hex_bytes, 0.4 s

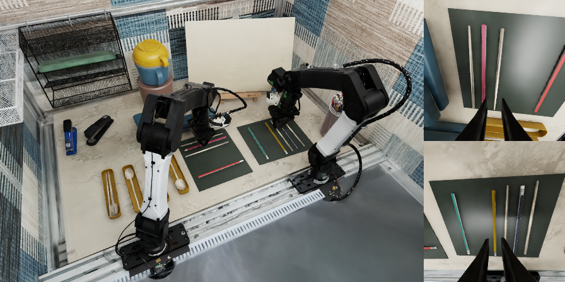R 262 787 800, -7 99 8, 94 4 33, 22. L -33 795 719, 3 100 6, 47 4 -88, 22. Camera 851, 0 74 67, 100 0 0

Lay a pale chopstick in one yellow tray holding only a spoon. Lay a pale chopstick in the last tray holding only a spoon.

7EF8618A67F380880AC2A83680389A7E9809844C2B
